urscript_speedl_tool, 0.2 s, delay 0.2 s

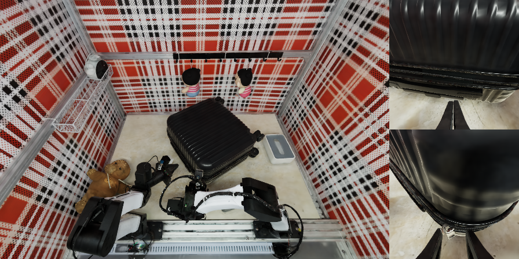R 15 774 315, 16 46 87, 98 0 -18, 32. L -100 762 388, 72 28 63, 66 0 -75, 0. Camera 878, -1 77 64, 100 1 0

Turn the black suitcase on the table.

speedl(in_tool([0.015, 0.017, -0.072, -0.01, -0.03, -0.07]), a=5) # right
rq_move(163) # right
speedl(in_tool([-0.041, 0.013, -0.022, 0.42, -0.36, -0.20]), a=5) # left
rq_move(213) # left
